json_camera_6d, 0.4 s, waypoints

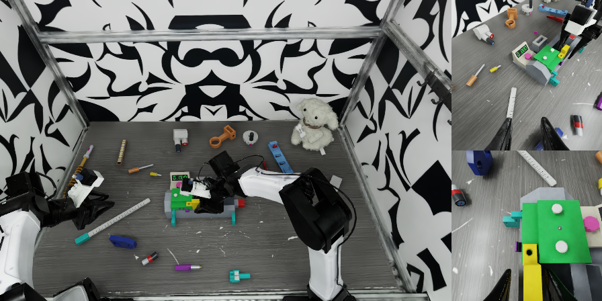R -91 178 879, -67 48 56, -2 -77 64, 36. L -334 142 753, 60 -6 80, 67 57 -47, 28. Camera 861, 0 -64 -77
{"right": {"position": [-0.091, 0.178, 0.879], "rotation": [-0.742, -0.419, -0.523, -0.018, -0.768, 0.641], "gripper": 0.036}, "left": {"position": [-0.334, 0.142, 0.753], "rotation": [0.427, -0.820, -0.380, 0.675, 0.569, -0.470], "gripper": 0.028}}

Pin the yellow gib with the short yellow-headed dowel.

{"right": {"position": [-0.079, 0.171, 0.872], "rotation": [-0.739, -0.422, -0.525, -0.015, -0.769, 0.639], "gripper": 0.036}, "left": {"position": [-0.336, 0.132, 0.758], "rotation": [0.359, -0.889, -0.285, 0.714, 0.458, -0.529], "gripper": 0.034}}
